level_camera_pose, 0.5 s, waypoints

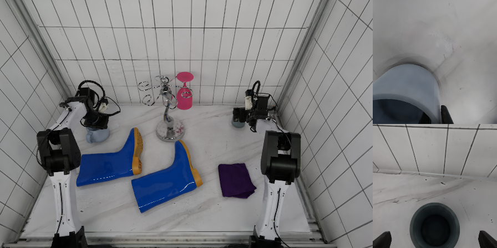R 286 768 741, -9 58 81, 99 0 11, 92. L -402 815 681, 9 95 31, 98 -3 -19, 9. Camera 886, 0 76 65, 100 0 0
R571692435491558581599500511092 L399704420509595531598497481009

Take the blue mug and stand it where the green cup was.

R571692435491559580599500511093 L399695420509595531598497481000
